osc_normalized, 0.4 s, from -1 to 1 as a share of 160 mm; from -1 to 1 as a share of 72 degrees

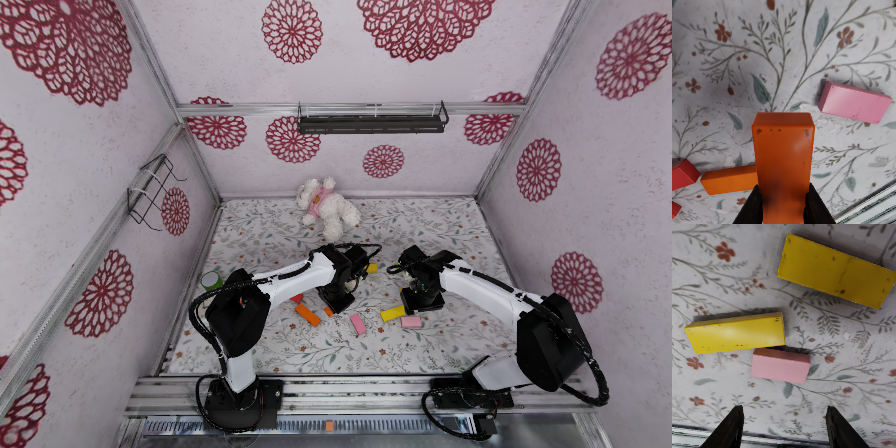R 208 -181 85, 0 0 -100, 18 -98 -1, 54. L 221 60 87, 0 0 -100, -78 -63 0, 28. Camera -128 52 887, 64 0 -77, -1 -100 -1

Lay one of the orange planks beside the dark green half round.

[0.265, -0.075, -0.021, 0.000, 0.005, 0.431, -0.16, 0.407, 0.184, -0.030, 0.003, -0.004, -0.260, 0.53]
